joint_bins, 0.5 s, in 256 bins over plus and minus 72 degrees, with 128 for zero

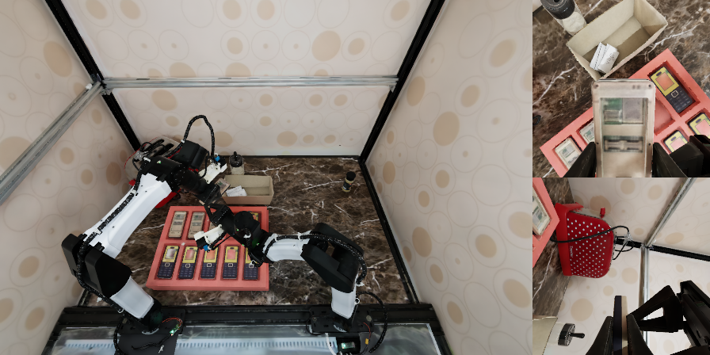R joints 58 106 54 51 7 -102, 301 132 218, 64 77 0, -15 13 98, 14. L joints -25 95 98 -67 5 12, 345 120 242, 37 -28 -89, -63 -78 -2, 48. Camera -129 -55 885, 64 -1 -77, -1 -100 0

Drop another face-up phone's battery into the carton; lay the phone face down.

128 128 128 129 128 127 77 128 128 128 128 128 129 101
